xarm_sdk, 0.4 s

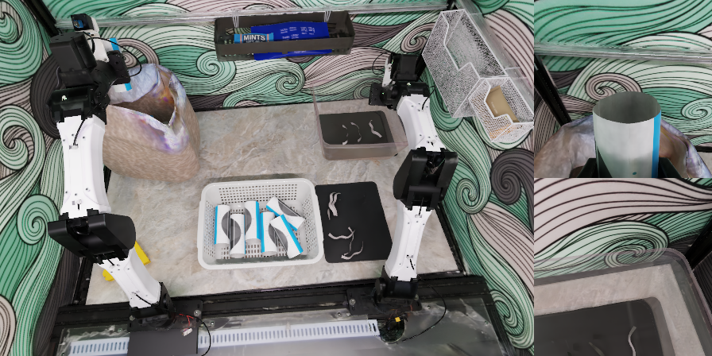R 607 -398 182, 67 -12 -73, -17 -99 0, 52. L 550 363 427, 93 10 -34, 11 -99 1, 40. Camera -88 15 919, 49 -2 -87, -7 -100 -2
right.set_servo_cartesian([606.5, -398.0, 181.6, 179.9, -43.2, -9.6])
right.set_gripper_position(476)
left.set_servo_cartesian([549.7, 363.4, 426.9, 179.0, -70.0, 7.1])
left.set_gripper_position(362)

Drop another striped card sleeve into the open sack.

right.set_servo_cartesian([557.3, -388.8, 188.5, 180.0, -37.1, -11.1])
right.set_gripper_position(245)
left.set_servo_cartesian([541.0, 358.7, 428.9, 180.2, -70.3, 7.4])
left.set_gripper_position(644)
